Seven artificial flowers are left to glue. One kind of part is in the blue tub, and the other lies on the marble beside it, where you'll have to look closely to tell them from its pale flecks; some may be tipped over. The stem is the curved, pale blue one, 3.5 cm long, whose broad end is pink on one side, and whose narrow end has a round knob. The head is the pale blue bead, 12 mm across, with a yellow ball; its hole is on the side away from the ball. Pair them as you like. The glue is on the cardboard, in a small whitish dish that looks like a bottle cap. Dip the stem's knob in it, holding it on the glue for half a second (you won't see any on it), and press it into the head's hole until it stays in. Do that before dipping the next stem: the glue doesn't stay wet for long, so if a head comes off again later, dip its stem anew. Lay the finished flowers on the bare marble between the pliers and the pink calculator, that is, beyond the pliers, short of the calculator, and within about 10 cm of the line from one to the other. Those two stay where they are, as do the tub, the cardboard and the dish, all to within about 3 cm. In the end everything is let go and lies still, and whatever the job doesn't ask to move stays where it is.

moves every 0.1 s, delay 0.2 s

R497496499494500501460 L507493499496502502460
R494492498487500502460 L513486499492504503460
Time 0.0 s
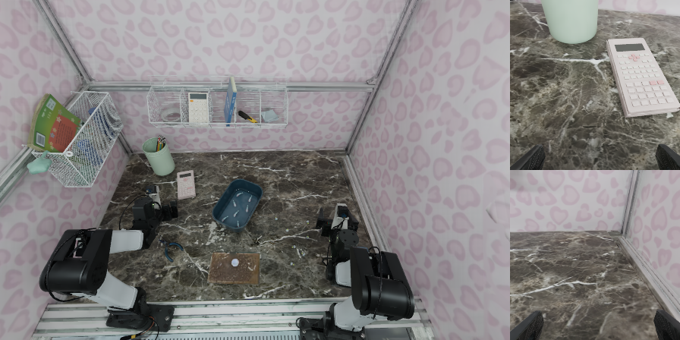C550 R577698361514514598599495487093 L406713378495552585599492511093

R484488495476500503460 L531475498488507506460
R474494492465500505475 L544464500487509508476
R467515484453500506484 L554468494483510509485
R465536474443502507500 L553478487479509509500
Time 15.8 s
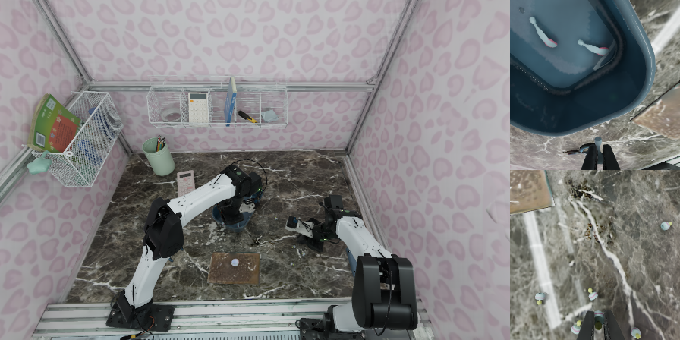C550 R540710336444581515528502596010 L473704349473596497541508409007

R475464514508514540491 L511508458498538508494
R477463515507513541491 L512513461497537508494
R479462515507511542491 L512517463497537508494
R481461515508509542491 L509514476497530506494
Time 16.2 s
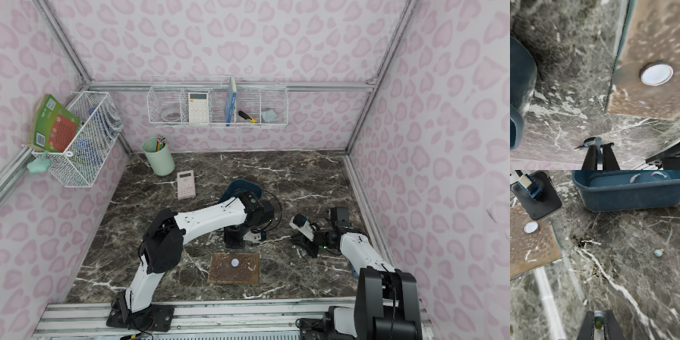C550 R532706335421553529544516589010 L476710331460591504499504400007

R484458516509507542491 L507512488498523504494
R488458517510505537491 L505507497499515503494
R491461514510503533491 L501506501499511503494
R493464509510502526491 L500504500499508503494
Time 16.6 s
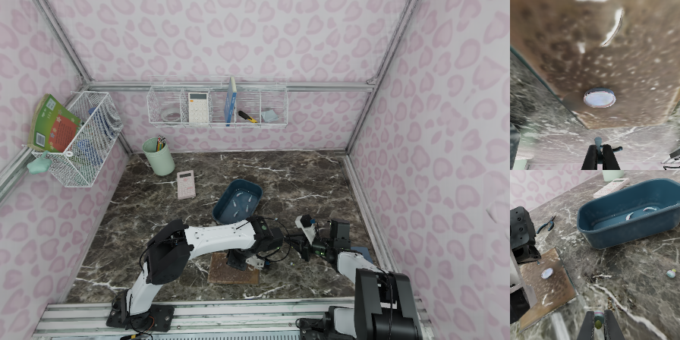C550 R528703337411526538546534582010 L479715323458590512474500403007

R495465505512501520491 L499503500499506503494
R495465502513500515491 L499502499499505503494
R496467501513499510491 L498502499499504503494
R497469501514499505491 L498502499499503503494
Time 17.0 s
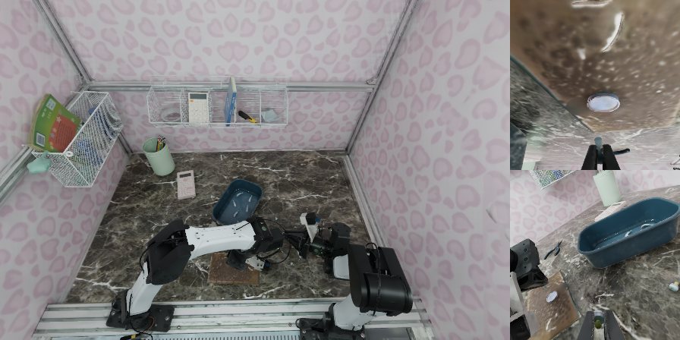C550 R527702339410512542543543579010 L479715324458590513471500404007

R497474502513499502491 L498502498499503503494
R497482502510499501491 L498501498500503503494
R497486501508499500491 L499500498
R498489501507499500491 L498499499
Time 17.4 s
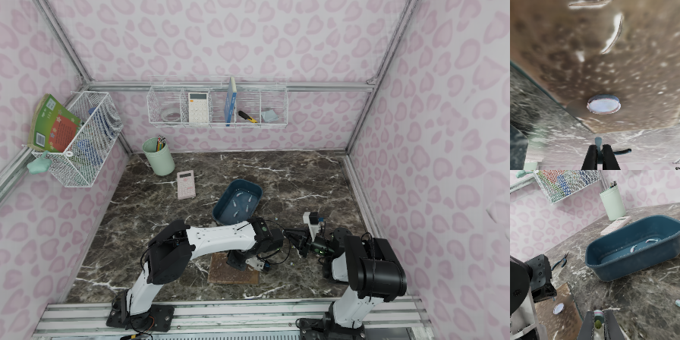C550 R527696339409504542540542582010 L479716324457589514469499405007

R499492501506500499491 L498499499
R499494502505500499491 L498499500
R500496502503500499491 L498499500
R500497502 L498499500
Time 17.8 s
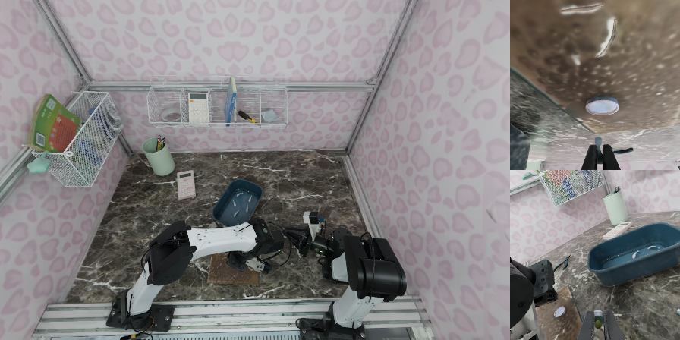C550 R526695339409502541539538584010 L479716324457589515467500406007

R501497502
R501498502
R501499502
R501501502
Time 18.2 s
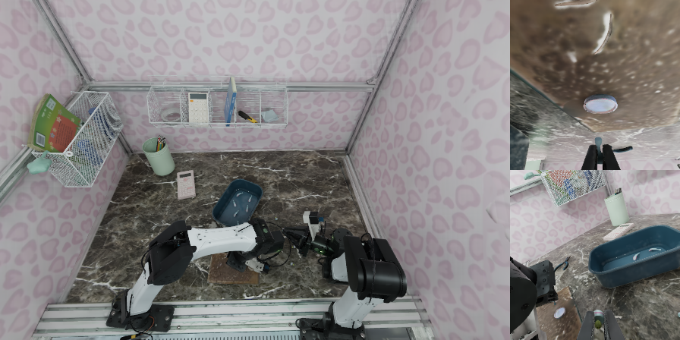C550 R526694339409501541539537585010 L479716324456589515467499406007

hold
hold
hold
hold
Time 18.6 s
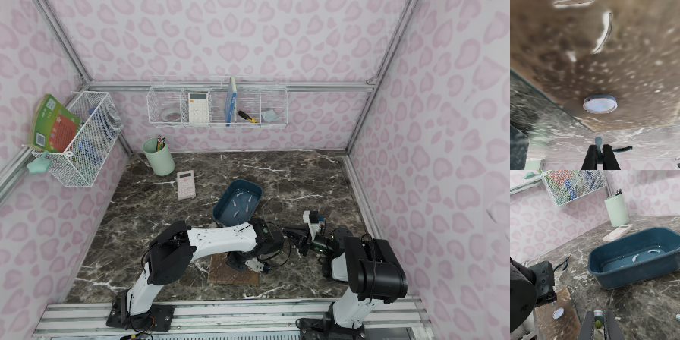C550 R526694339409502541539536585010 L479716324456588514467499406007

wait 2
L501505499
L502510499
L502514499
L503515500
